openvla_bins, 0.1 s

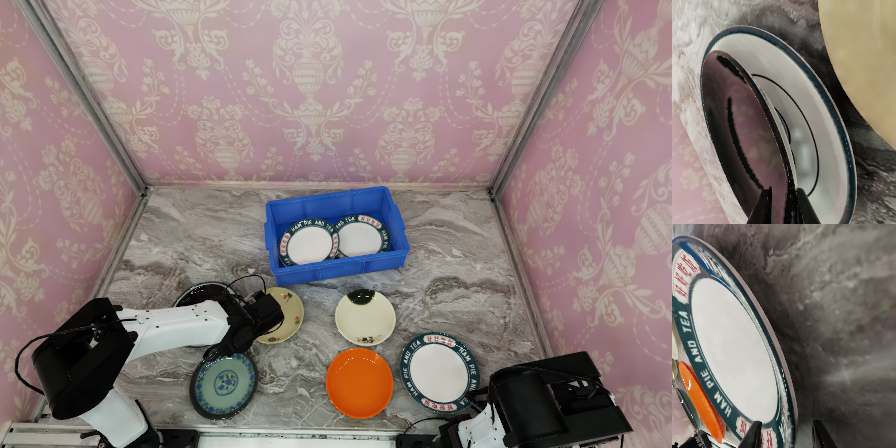R 295 379 795, -53 13 84, 54 81 22, 30. L -283 241 885, -50 9 86, 55 80 23, 16. Camera 886, -1 -62 -78

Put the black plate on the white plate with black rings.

126 126 129 128 128 128 82 130 129 126 128 128 128 43
